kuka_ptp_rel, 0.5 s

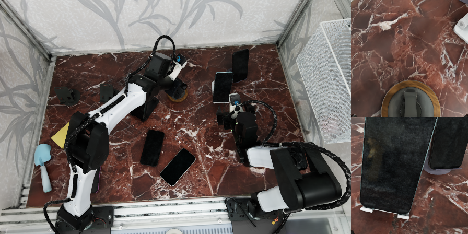R joints 10 93 20 50 10 -7, 381 -267 77, 92 -1 -40, 6 -98 18, 91. L joints -34 132 109 -23 6 9, 497 -49 105, 50 -47 -73, -70 -71 -2, 90. Camera 13 -34 864, 39 0 -92, -5 -100 -2

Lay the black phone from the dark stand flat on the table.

L: PTP_REL {A1 0.08, A2 -1.11, A3 0.04, A4 -1.10, A5 -0.01, A6 0.12}
L: GRIP(91.2)
